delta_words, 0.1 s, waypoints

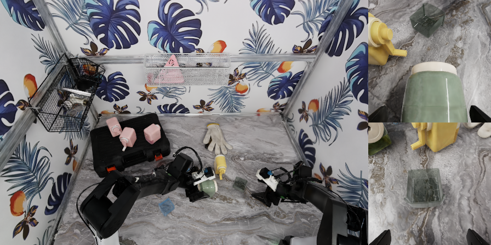R 319 819 363, -64 65 41, 55 2 83, 80. L 86 814 368, 74 66 11, 15 -1 -99, 86. Camera 872, 0 74 67, 100 0 0

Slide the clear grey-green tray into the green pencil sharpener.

R left 9 up 4 near 7 tipaway 3 ccw 5 tipleft 3 L right 0 tipaway 0 close 1
